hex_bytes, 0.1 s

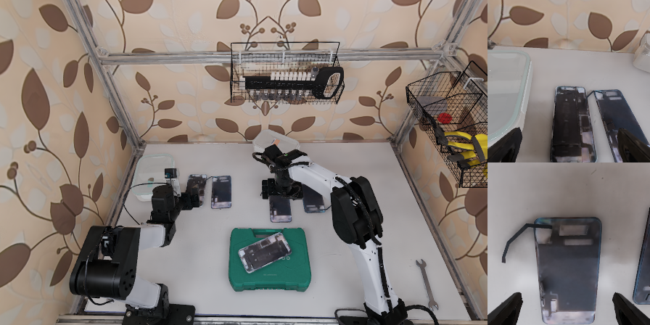R 104 847 570, 0 98 18, 100 1 -2, 91. L -241 787 575, 9 40 91, 99 -9 -6, 92. Camera 893, -3 75 66, 100 4 0

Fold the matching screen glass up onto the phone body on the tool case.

7F48048217F77FA806000800800800800800800000
